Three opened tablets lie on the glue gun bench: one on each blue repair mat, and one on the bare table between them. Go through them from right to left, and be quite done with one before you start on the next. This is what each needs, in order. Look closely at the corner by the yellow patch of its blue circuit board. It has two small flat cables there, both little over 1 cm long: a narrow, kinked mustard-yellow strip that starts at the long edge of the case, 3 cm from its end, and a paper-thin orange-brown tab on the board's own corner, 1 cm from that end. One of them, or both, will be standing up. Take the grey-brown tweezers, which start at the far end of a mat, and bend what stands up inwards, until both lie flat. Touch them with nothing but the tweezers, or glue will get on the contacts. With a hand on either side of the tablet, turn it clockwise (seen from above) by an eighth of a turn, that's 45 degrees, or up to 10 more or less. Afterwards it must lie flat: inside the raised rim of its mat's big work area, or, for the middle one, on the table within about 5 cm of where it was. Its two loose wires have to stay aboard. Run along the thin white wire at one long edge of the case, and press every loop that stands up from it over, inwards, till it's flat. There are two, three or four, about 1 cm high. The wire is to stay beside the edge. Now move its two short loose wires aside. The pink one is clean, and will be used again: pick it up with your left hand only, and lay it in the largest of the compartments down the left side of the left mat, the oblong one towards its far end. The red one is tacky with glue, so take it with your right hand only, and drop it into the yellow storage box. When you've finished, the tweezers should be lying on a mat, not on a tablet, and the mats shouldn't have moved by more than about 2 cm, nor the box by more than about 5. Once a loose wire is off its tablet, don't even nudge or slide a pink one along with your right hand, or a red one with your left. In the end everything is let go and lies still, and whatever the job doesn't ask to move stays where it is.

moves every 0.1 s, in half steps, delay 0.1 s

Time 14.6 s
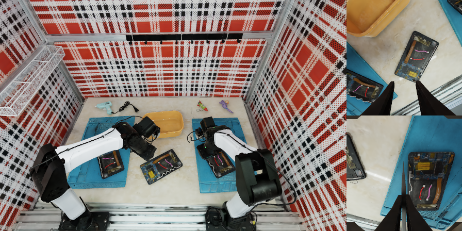C549 R537703359493599514592501539007 L467687354514597521581501441043

R506516501
R507516500
R507516500
R506514499
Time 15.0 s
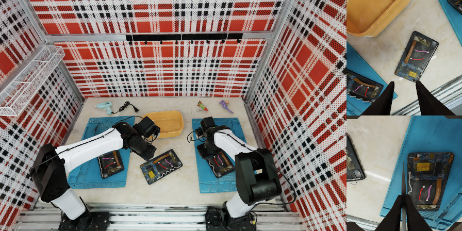C549 R538704359494599513592501538007 L467687354514597521581501441043

R503508499
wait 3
R503502499
R504502500
R511504502
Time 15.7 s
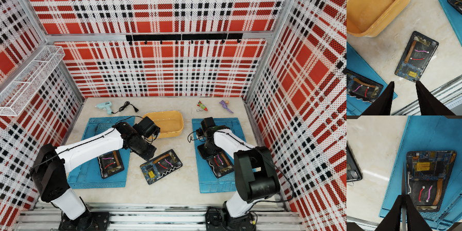C549 R538705359494599512593501538007 L467687354514597521581501441043

R514504504
R516504505
R516506505
R513508506
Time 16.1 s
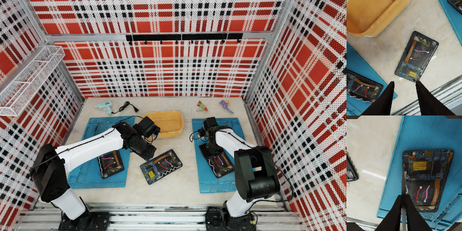C549 R541705360494599512592501538007 L467687354514597521581501441043

R514508504
R514510504
R513510498
R508508495
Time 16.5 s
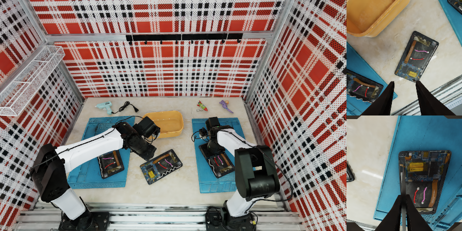C549 R543706361494599512593501538007 L467687354514597521581501441043

R504506490
R505506484
R505506480
R505502480
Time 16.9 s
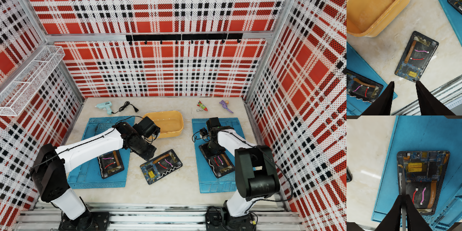C549 R543707361494599514592500538007 L467687354514597521581501441043

R505498480497500501493
R504484482502500501493
R504468482506500501493
R508458484512500503493
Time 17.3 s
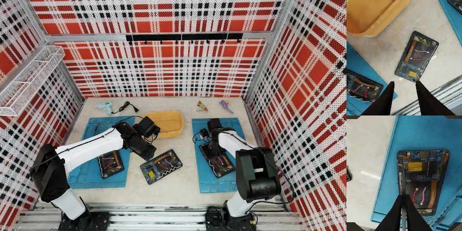C549 R544706360494599515592500538007 L467687354514597521581501441043

R510450492518500504493
R522462495525498509493
R531476496529498513493
R539488498534496517493
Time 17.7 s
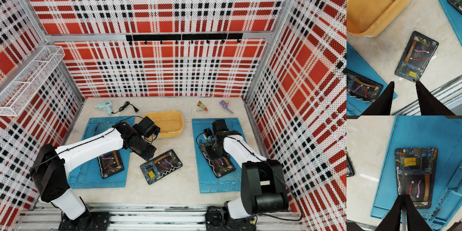C549 R549702357492597524593499536007 L467687354514597521581501441043

R535488508540494520493
R522482518537490516493
R509478524534488514493
R495476527527488510493
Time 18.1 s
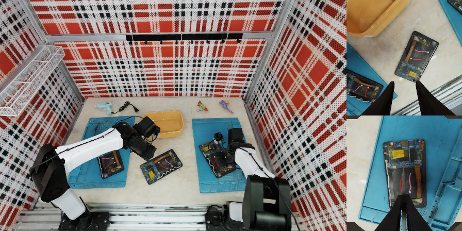C549 R556703355487593535594501534007 L467687354514597521581501441043

R488478523519490507493
R488478519515492507493
R491480515513494506493
R492482514511496505493
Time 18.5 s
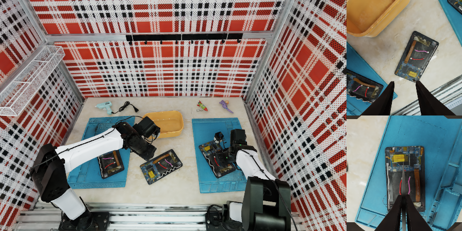C549 R556703356484591539593501537007 L467687354514597521581501441043

R490482513510496504493
R492484509508496502493
R494490506506498501493
R498494503
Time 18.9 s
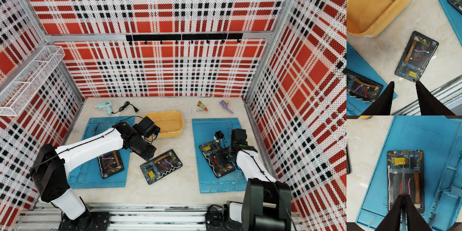C549 R555701357482589542592501538007 L467687354514597521581501441043

R499498502
hold
hold
hold
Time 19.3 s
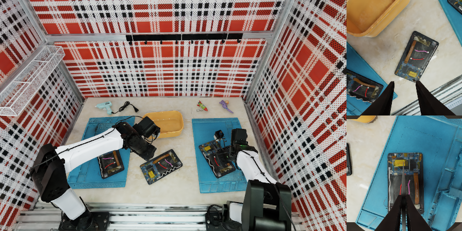C549 R555701358482588543592500538007 L467687354514597521581501441043

R482504503502502501493
R463506507503504502493
R416508519511510505493
R385508530517518506493
R365506539524526510493
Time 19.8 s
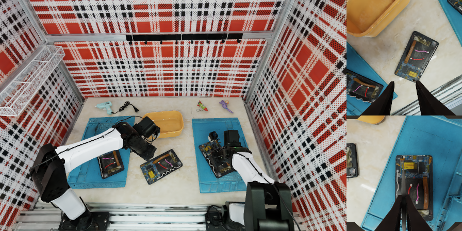C549 R545703358479587544591501541007 L467687354514597521581501441043

R367502552529534511493
R394514557527538510493
R417528555525540509493
R455534550520536505493
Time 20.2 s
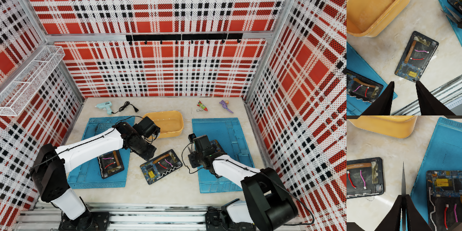C549 R519708361477582552593502538007 L467687354514597521581501441043

R475534541515530502493
R494524536511522502493
R499522528506516499493
R502518520504512498504
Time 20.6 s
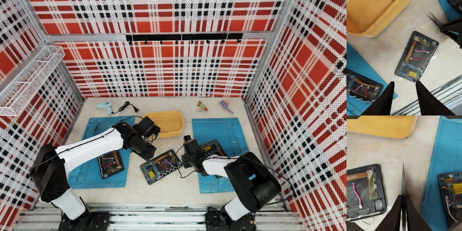C549 R516714364481581556596502529007 L467687354514597521581501441043

R504520517502510497500
R502514515502508497514
R501510514502506497500
R504510509500506496510
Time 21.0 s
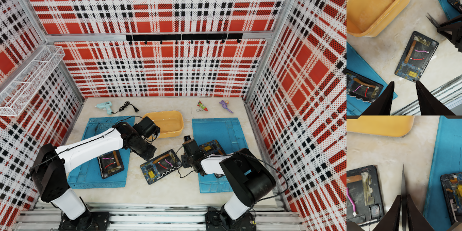C549 R516716365482581556596502528015 L467687354514597521581501441043

R505510508500506496500
R506510506499506494500
R506510506499506494500
R507510504499506494500
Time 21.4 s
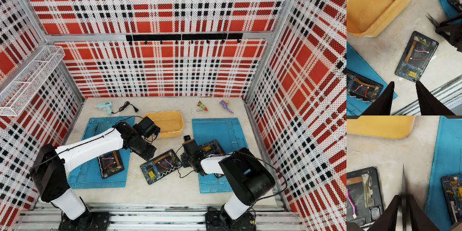C549 R515716366482580557596502527020 L467687354514597521581501441043

R506504501500504496500
R507498497
R506478494504502500500
R506460494510502504500
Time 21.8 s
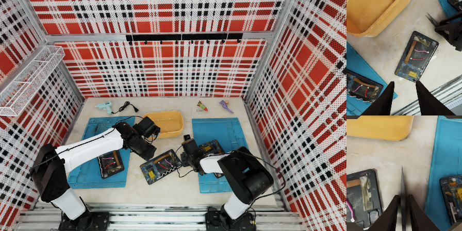C549 R516716366484580558597501526020 L467687354514597521581501441043

R506442494513502506500 L519504500496494495500
R504430498518500509500 L538508500492486490500
R526438495508498510506 L590514499483470478500
R551452489495496509506 L632516499476456466500
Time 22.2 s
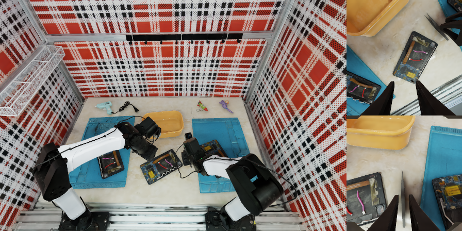C549 R516706366481575563597503526022 L471689353516597518584496445043

R593472482475490510508 L667516500471444456500
R617486474459482513505 L679514500469436451500
R627490465448472515508 L685510501470432446500
R620488459442464521505 L686506504472430443500
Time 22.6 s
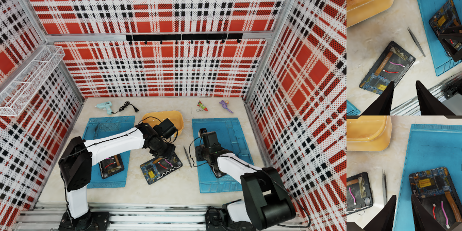C549 R535704367481581555598510519031 L494693352529595511591476466043

R613494450439458523508 L689504506477428439500
R609504438437454527506 L691502510482428435500
R584520432443456528506 L684504515486430435500
R561526435453460527500 L673504520491434438500
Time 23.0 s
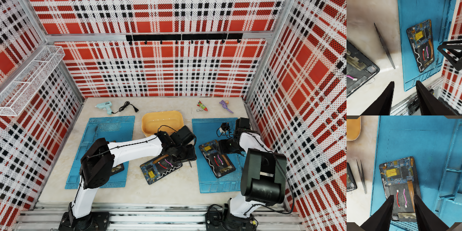C549 R562704367472592528595523521040 L522697350549586513587451499043

R526524443467468522500 L633508528495444450500
R502514454480474518500 L598512532500454462500
R488498469489482514500 L557514533500468477500
R487490483495490511500 L535516531502478485500
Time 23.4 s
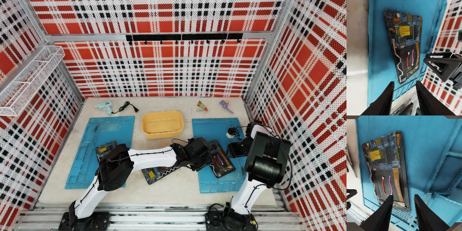C549 R569710361463593507590534528042 L542704349561576522573435522043

R487488490499494509500 L518512528502486492500
R487488490499496509500 L512510522503490495500
R489488491499496509500 L509504520505494496500
R489488491499496509500 L507500519505494496500
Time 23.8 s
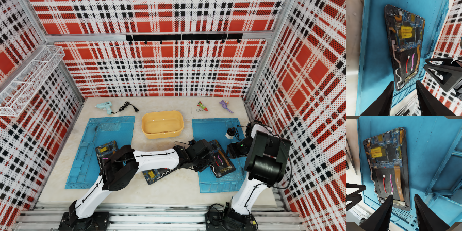C549 R569709360462592506589534529042 L543706350561575524571434525043

R491490492499498509500 L506498518505496496500
R493492496 L507498516505496496500
R497494498 L507500516505496496500
R499496502 L507500516505496496500
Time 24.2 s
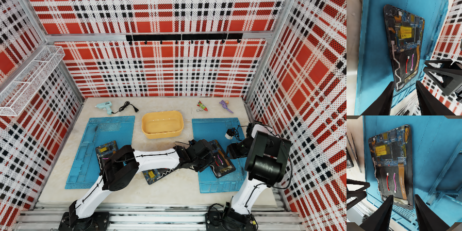C549 R568709359459591505587538530042 L544706351562575524570433525043

L503500514
L504500509
L503498507
L500498504
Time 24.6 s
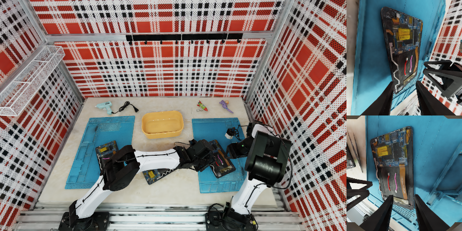C549 R568708359458591505587538530042 L545706352563573526569432525043

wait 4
R501504498 L499504497
R502508497498500499500 L503506495498500503500
R501518494494500499500 L502516492
R501528494490500501500 L501526491497500505500
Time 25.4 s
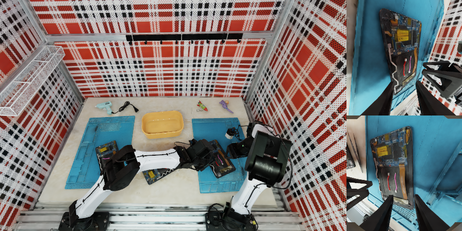C549 R568708359458591505587538530042 L545706352563573527569432525043

R500534496490500501500 L497534489496500507500
R500536496488500500500 L495538490495502509500
R503524499494500499500 L496532491498502508500
R502518501495500497500 L496524491499502506500
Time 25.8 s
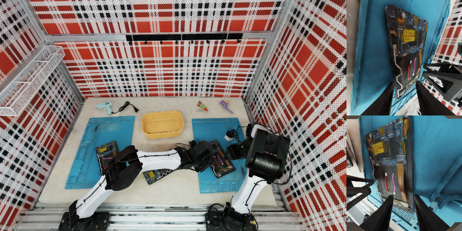C549 R567712358456590501586542528042 L545711352561575526570434527043

R503514502 L499512490
R503512502 L500506493
R506512501 L500506493
R506510501 L500506493
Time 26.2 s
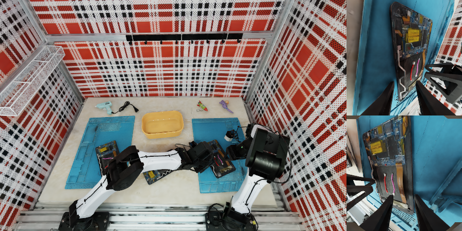C549 R567713358456590500586542528042 L544712352560575526571434527043

R504510500 L500504493
R504508500 L499506494
R503506499 L498504496
L498504496
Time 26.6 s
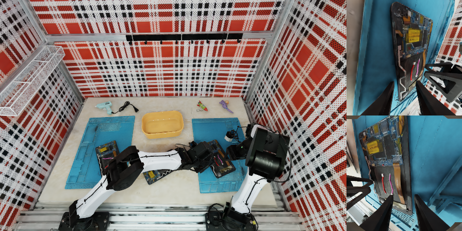C549 R568714358458591500587541527042 L544712352560576526571435527043

L499504497
L499502497
L499502497
L499502497
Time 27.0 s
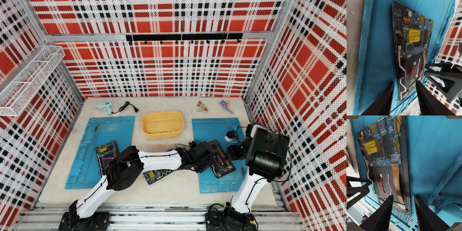C549 R569714358458591500587540527042 L544712352560576526571435527043

L499502497
L499504497
L499504497
L499502497
hold
L499502497
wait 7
R498502499 L499504497
R498504499499500502500 L499504497
R497508501496500502500 L498508496
R497512501 L498510496497500501500
R496512500 L501510498
R492514498496500502500 L503510499
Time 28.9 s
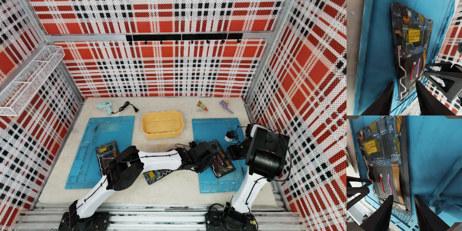C549 R568714358458591499587541527042 L544712352560576526571435526043

R489512495497504501500 L506510501499502502500
R485512493497508501500 L508510502501504503500
R481512488497516501500 L507508507505512503500
R479512485499524502500 L505508510510520504500
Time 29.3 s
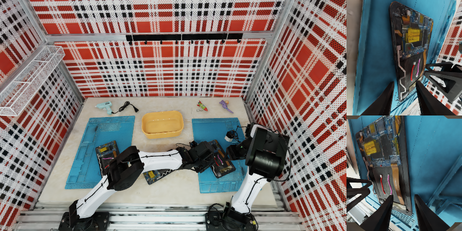C549 R568714359458591500588541524042 L545712352559577526573436526043

R477512481496532502500 L502508513514526504500
R473512476494538506500 L498508518517528506500
R469512474490542508500 L498508518517530506500
R466510467489544510500 L495508523519530507500
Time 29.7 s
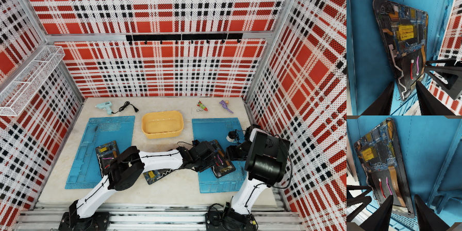C549 R568714359462592511592536511042 L545712351559577523577437510042

R463510465488546512500 L491508525519530507500
R460510461485546512500 L489508529519530507500
R457510459484546514500 L486508534521528508500
R455512456483544516500 L484508537521528508500
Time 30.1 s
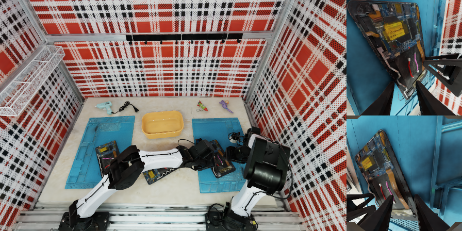C549 R567714359467592522593535493042 L545712351560577519579440492042

R451512453482544517500 L484508542524526507500
R445510452481544519500 L483508546525526506500
R440510449480544521500 L481508550526524507500
R434510447479544522500 L481508554526524507500
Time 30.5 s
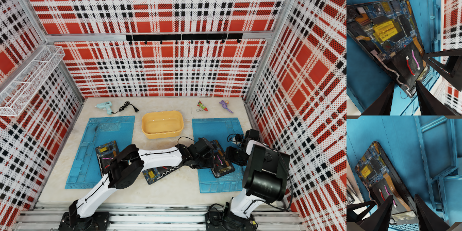C549 R568714359476592532591533474043 L545712351561578514579444475042

R428510446479544527500 L479510557529522506500
R425510447481544531500 L479508560529522506500
R421510449483542532500 L482508564532520506500
R414510452485538535500 L480508567532518506500
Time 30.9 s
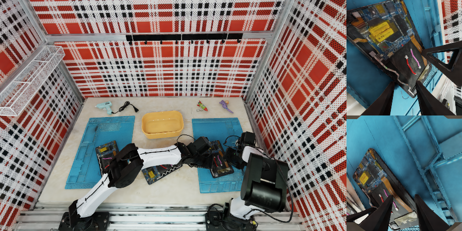C549 R567714357487592537583530453043 L543712351560579511576449460042

R417510456485528535500 L482508567528512503500
R419512457486520538500 L486508564526506500500
R417512459485510540500 L491508565523500498500
R417512459486502541500 L492506563520496498500
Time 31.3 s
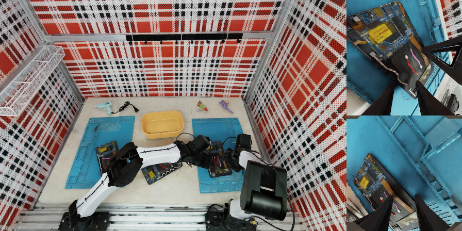C549 R567714356494592539576530442043 L542713351559580510573453451042

R417512459488496539500 L492506563518492497500
R417512459488492539500 L492506563517492496500
R417512459488490539500 L492506563517490496500
R415512459486488538500 L492506563517490496500
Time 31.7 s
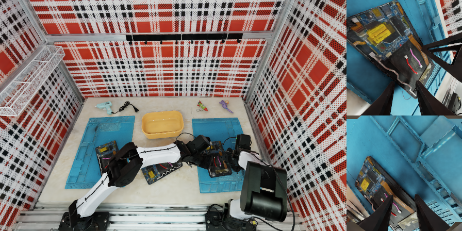C549 R567714356495592540573530439043 L542713351559580510572454449042

R415512459486488538500 L492506563517490496500
R417512459486488538500 L492506563517490496500
R417512459488488539500 L493506564517490496500
R416512457488488539500 L493506564517490496500
R419512457486488538500 L492506566517490496500
R420514455484490537500 L491506567517488496500
R425516449482492536500 L489506571517488496500
R430520445480492532500 L487506574517488496500
R435522439477494530500 L485506578517486496500
R439526434476496527500 L483506581517486496500
R439526432474496526500 L481506584517484496500
R439526427474496526500 L479506588517484496500
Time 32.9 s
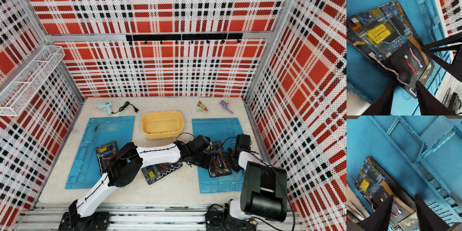C549 R567714356495592540573530438043 L542713353559580510572454448042

R437526426474496526500 L481506584514484497500
R438526429477496526500 L483506565511488497500
R441524431479496522500 L486506553508488498500
R443524432479496522500 L488506549508490498500
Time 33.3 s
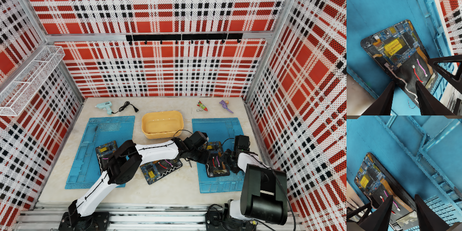C549 R565714354494592539572531438043 L540713359559580515574455450042

R444522435479496522500 L489506548508490498500
R446524439478496524500 L492506544507490497500
R450524441479496522500 L492506540507492497500
R451524442479496522500 L493506538507492497500
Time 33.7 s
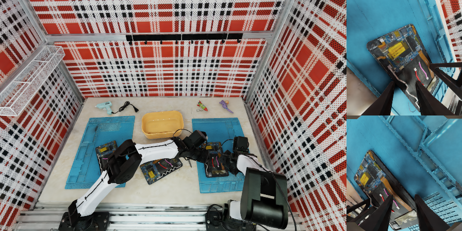C549 R563714353494592539572531439043 L539713360558580516575456450042

R451524442479496522500 L493506538507492497500
R451524442479496522500 L493506538507492497500
R453524443479496522500 L493506538507492497500
R453524443479494522500 L493506538507492497500
R453524443477494521500 L493506538507492497500
R453524443477494521500 L493506538507492497500
R452522445479494522500 L493506538503488495500
R452522445479494522500 L495504539501486494500
R453522447479494522500 L495504542494476491500
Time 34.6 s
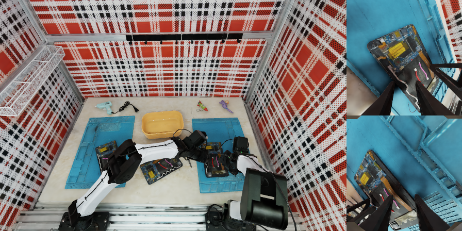C549 R563714353494592540572532439043 L539713360558580516575456451042

R453522447479494522500 L496502545487466490500
R452520449481494523500 L498502548483464490500
R452520452482494522500 L500500549483464490500
R451520451482494522500 L501500548486470492500
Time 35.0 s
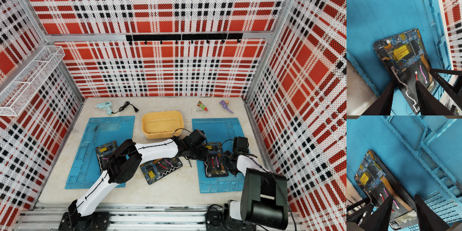C549 R563714353493592539572532439043 L539713362558580517579451462042

R451518451484494523500 L504500547493478493500
R449518452484494523500 L508498547498484492500
R449518452484494523500 L510496548502488492500
R449518452484494523500 L513496551505490491500
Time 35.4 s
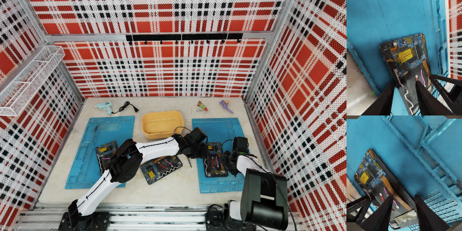C549 R563714352493592539572532439043 L539713364556581516581449472042

R448518454484494523500 L516494554506492490500
R447516453485494521500 L519494556509494489500
R448516454486494522500 L521494558512496488500
R448516454486494522500 L524494557515498488500
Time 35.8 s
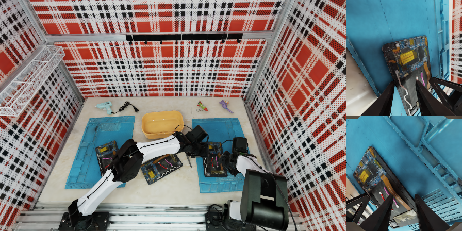C549 R562714351493592539572531439043 L539713365554583515583450474042

R451514458486494522500 L526494553515500488500
R452514459487494520500 L526494549515500488500
R454514460487494520500 L527496545515502488500
R458514462488496519500 L524496538514502490500
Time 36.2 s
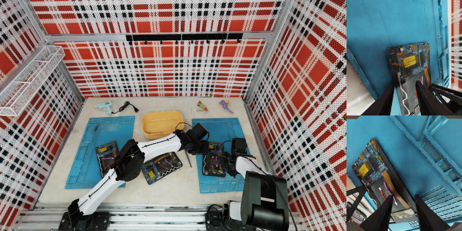C549 R560714350491592538572532439043 L540713369554582516583451473042

R459514463488496519500 L524494534512502488500
R459514463488496519500 L521496531512500488500
R461514464488496519500 L520494529510500487500
R461514464488496519500 L520496529510500487500
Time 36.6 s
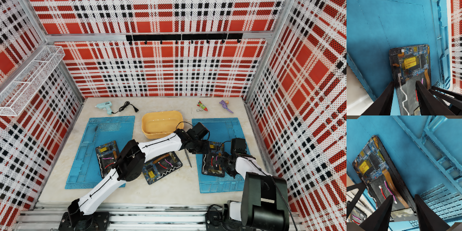C549 R560714350491592538572532439043 L541713370554583517583452471042

R461514464488496519500 L519496530510500487500
R461514464488496519500 L520494529510500487500
R463514465488496519500 L520494529510500487500
R461514464488496519500 L520494529510500487500
R461514464488496519500 L520494529510498487500
R463514465488496519500 L521494527508500486500
R463514465488496519500 L523494524508500486500
R461514464488496519500 L529494518508502486500
R461514464488494519500 L534496509508502486500
R463514465488496519500 L539494510511504486500
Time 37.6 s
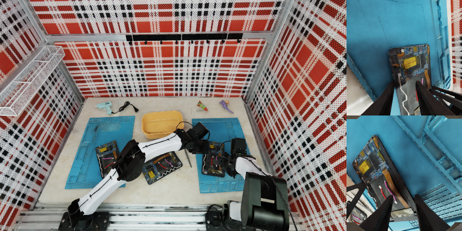C549 R560714350491592538572532439043 L541713370554583517583452471042

R463514465488496519500 L545494504511506486500
R463514465488496519500 L550494503512508484500
R463514465488494519500 L553494502513510482500
R463514465488494519500 L558494501514512481500
